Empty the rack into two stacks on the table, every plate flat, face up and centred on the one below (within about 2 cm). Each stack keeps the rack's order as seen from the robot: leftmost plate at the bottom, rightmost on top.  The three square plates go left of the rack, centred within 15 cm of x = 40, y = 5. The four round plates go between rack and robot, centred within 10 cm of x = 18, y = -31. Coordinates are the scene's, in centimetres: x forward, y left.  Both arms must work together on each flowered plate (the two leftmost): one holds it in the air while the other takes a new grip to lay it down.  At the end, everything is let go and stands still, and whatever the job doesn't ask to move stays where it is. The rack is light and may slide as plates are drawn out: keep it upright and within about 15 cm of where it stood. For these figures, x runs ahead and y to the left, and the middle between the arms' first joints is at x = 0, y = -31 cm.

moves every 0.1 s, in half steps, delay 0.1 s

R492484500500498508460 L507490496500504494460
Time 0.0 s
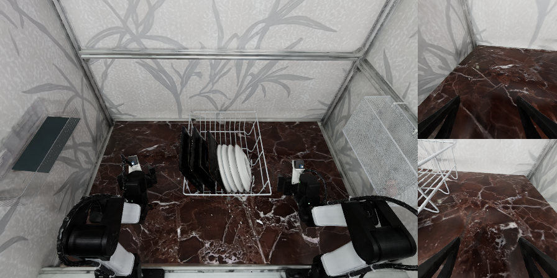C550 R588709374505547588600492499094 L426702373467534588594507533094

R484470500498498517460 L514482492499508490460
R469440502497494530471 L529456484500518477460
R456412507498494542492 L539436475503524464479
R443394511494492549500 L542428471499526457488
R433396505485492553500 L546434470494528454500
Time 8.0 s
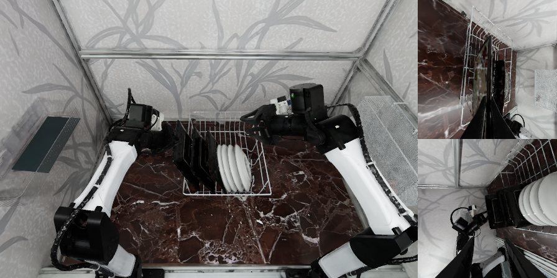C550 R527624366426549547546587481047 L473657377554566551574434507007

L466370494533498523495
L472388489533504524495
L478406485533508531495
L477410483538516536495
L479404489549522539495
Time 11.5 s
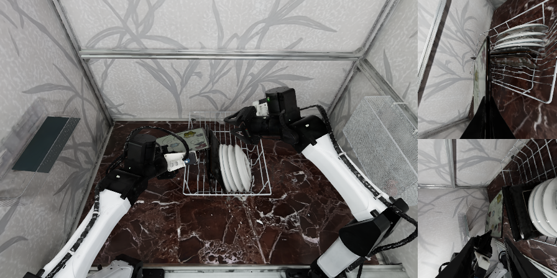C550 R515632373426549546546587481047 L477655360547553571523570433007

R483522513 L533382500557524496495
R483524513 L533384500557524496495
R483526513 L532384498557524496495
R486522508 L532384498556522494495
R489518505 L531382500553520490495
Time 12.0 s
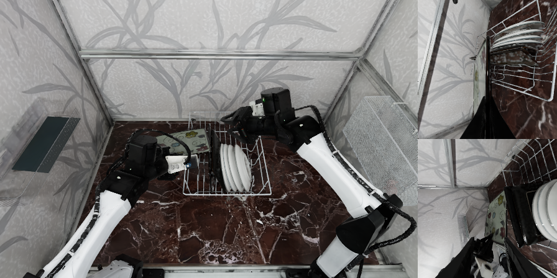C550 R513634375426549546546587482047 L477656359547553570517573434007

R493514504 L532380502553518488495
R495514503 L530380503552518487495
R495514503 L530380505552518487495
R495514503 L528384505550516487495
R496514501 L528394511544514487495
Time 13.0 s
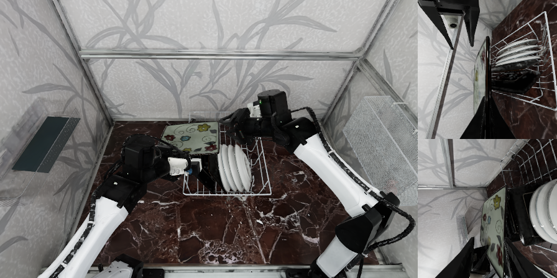C550 R512636375426549546546587481047 L484646355560540569510582444007

L484464527515486496495
L485476522510488498495
L488490516506490499495
L492496510501494498495
L498496507
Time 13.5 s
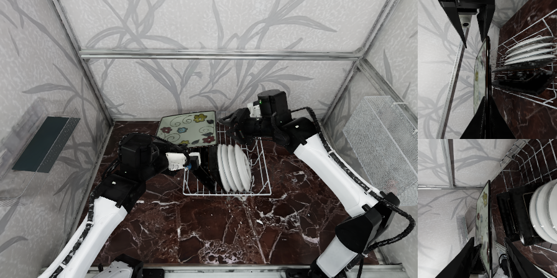C550 R512636375426549547546587481047 L482642358556535575514585450007

L503496503
L503496503
L505494503
L504494501
L504492501
L502492501
L502492501
R495502503 L502492501
R489506507500498502500 L502492501
R477514514501496504500 L502492501
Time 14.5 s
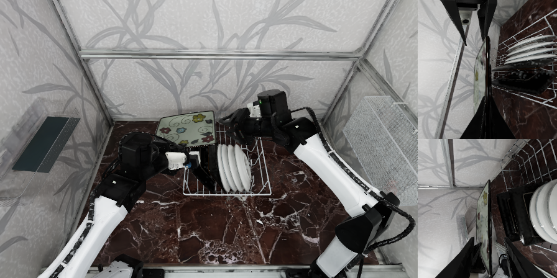C550 R512637375426549546546587481047 L481642359556535575515585449007

R465522524501496506500 L502492501
R458526527 L502492501
R453528527 L502492501
R459522525 L502492501
R463512524 L502492501
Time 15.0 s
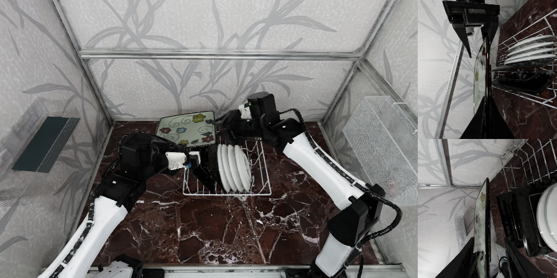C550 R505643379425549544546587481047 L481642359556535575515585449007

R474496521505500505500 L502492501
R482484519505500505500 L502492501
R489474515508502506500 L502492501
R494472510508502506500 L502492501
R496476507505502505460 L501492504
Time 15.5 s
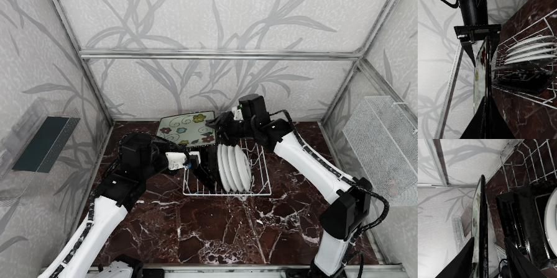C550 R501646381425549544546587481047 L482642359556535575515585449007

R497478505505500503460 L501492504
R497480505505500503473 L501492504
R501486504502500501493 L501490504
R501486504502500501493 L499492504
R501488504502500501494 L499492504
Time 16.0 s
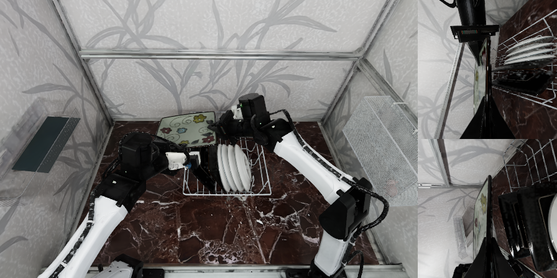C550 R500645382424548544545587482007 L482642359556535575515585449007

R501492504 L499494502504498501540
R500494502 L499496502504500501540
R501492504 L498504500498498500534
R499474502510498506494 L497522497490498501507
R497470503512498505494 L499524494488498501500
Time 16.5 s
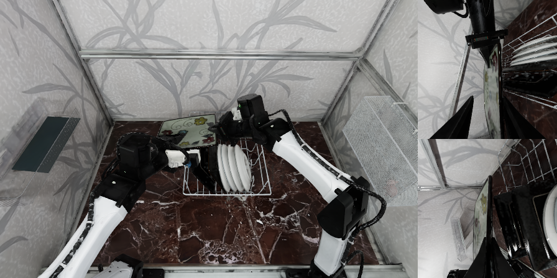C550 R501648382426552543546586477007 L482638360557529577515589456050

R496470501512498505494 L497526495488498501500
R497470503512498505494 L497526495488498501500
R499472502512498505494 L497524497488498501500
R499472502510498506494 L490520486488498501500
R498474500508498506494 L482516478488498503500
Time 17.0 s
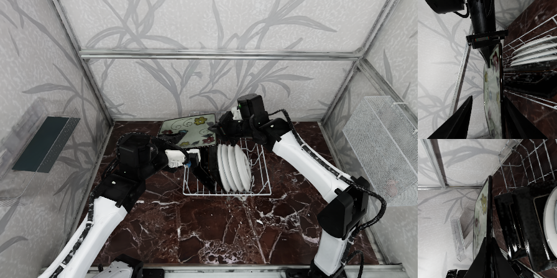C550 R501647382426551544547586479007 L482638360557529577516588456052

R498476500506500507494 L468510457490500502500
R500478498504498507494 L456506441490502502500
R507482496502494508494 L447512431493512504491
R515484494500488508494 L451530424492522508491
R516484492500486508494 L469554436484526510495
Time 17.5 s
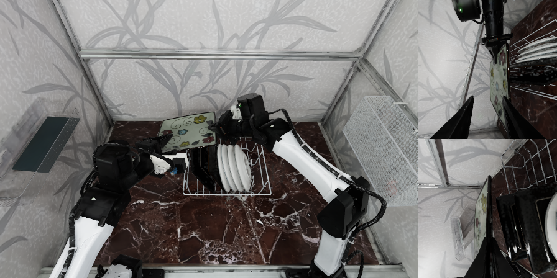C550 R501647383425550544547586483007 L471627349556519581519592466044

R529484486501476510494 L486572431483536513500
R538486478499466513494 L495580423485542512500
R545486468500456515494 L507588430485542514500
R548480461500450516494 L525592438487544512500
R545478449498444517494 L542594464487544512500
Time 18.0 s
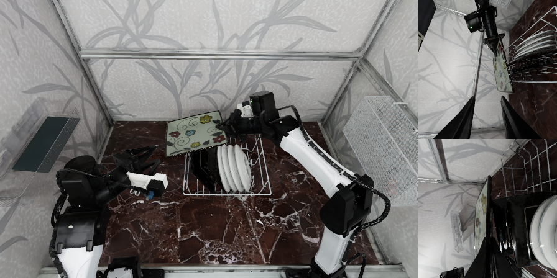C550 R510648386419547535547588491007 L466627336565516575505597475043

R540482440494440518494 L543596489487540512500
R527484435492442517494 L536590518484536510500
R515484438489450515494 L530582536486534510500
R504492445485456514494 L524578543483528506500
R502508450478462510494 L520574536483524506500
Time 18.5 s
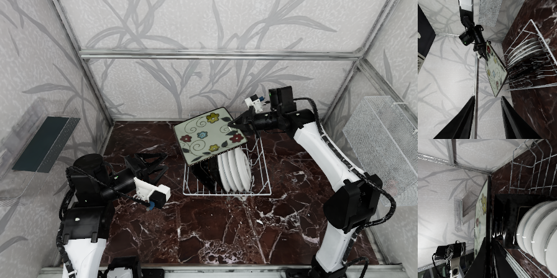C550 R518644383411541521544590508007 L471632338575518564494598479043

R501520456471470509494 L519564518485522504500
R502522458469476508494 L516560512484518502500
R502520458469480508494 L515556509482518501500
R500516459469480508494 L513558511480516501500
R500514461467480508494 L511558512479516499500
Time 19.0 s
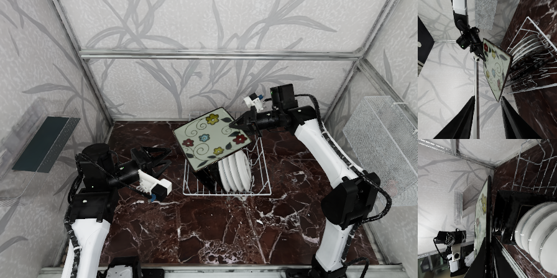C550 R519644382410541515543589515007 L472635344579519559489598483043

R500514461467480508494 L511554512479514499500
R501514463467482508494 L512548507481514499500
R500514461465484509494 L511546501479512499500
R498512459465484509494 L510544498479512499500
R496510460466484511494 L509544494479510499500
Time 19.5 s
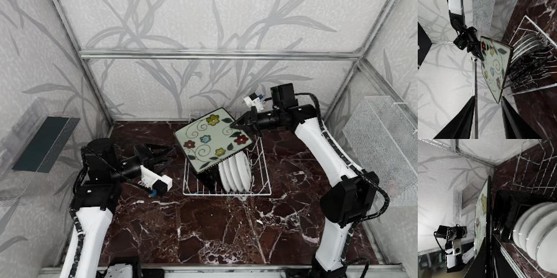C550 R519644382410541513543589517007 L473637348580520556488598483043

R496510462466484511494 L510544489479510497500
R496510462468486510494 L508546492477508498500
R497506464471488507494 L508548492475508498500
R497500466475490508494 L508546492475506498500
R497496472481492507494 L506540490479504497500
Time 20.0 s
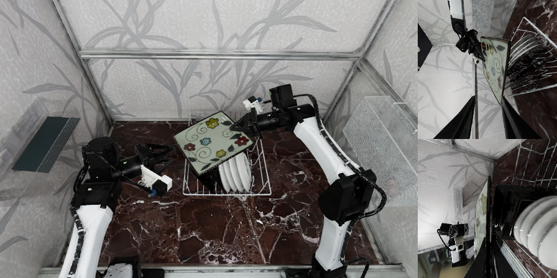C550 R519646380409540507541591511007 L473638348582521554487597482043

R496496478487494505494 L504530491483502498500
R498498486491496504494 L502522491489502499500
R500500492 L500514494492500500500
R499500496 L500508498
hold
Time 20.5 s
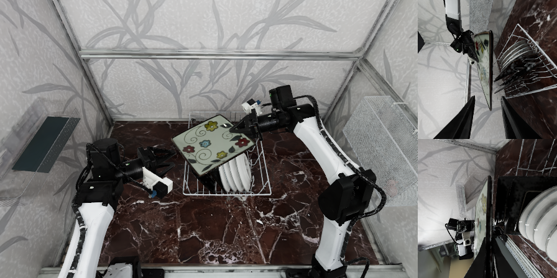C550 R519645377407537501537593505007 L474643347583525550487596474043

hold
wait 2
L504502507501502498500
L507508513499504496500
L521514526499506494500
L530518536498508492500
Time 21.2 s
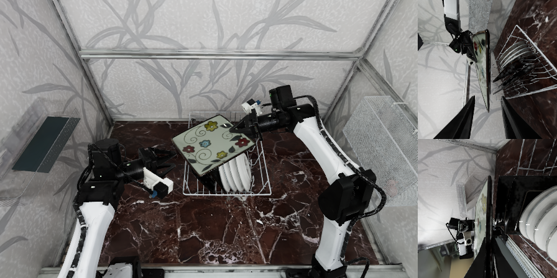C550 R519645377407537501537593505007 L475645348584525549487595472043

L538512536500506494500
L536504534
L533496533505496497500
L530496536503494497500
L521498534501492498500
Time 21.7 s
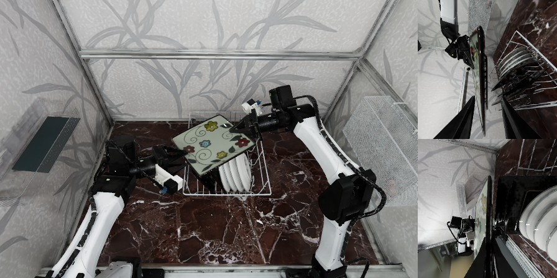C550 R519645377407537501537593505007 L483648351587524542488595472043

L512498530502490500500
L502494522504490499500
L499494519504490499500
L496494516502492500460
L495496514502492500460
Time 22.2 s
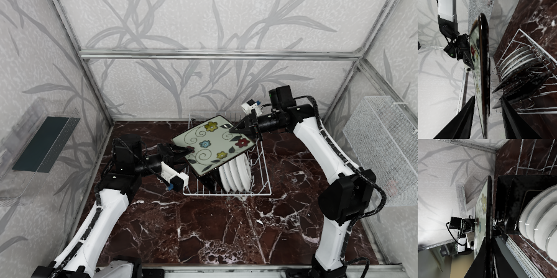C550 R519645377407537501537593505007 L486648354587523543488595472033

L495496514502494500478
L495498512500494500494
L495498512500494500494
L495498512500494500494
R502498500502500500540 L496498509
R500498500500500500540 L496498509
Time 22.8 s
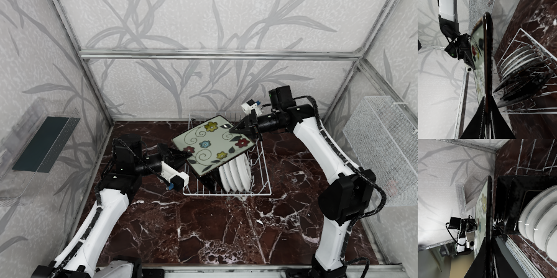C550 R518645377407536500536593505018 L486648354587523544489595472007

R502502501501500498533 L498496507
R503510503502504493506 L500478500510500499494
R503510503502504493500 L500476500512500499494
R503510505502504491500 L501476498512502499494
R503510505502504493500 L501476498512502499494
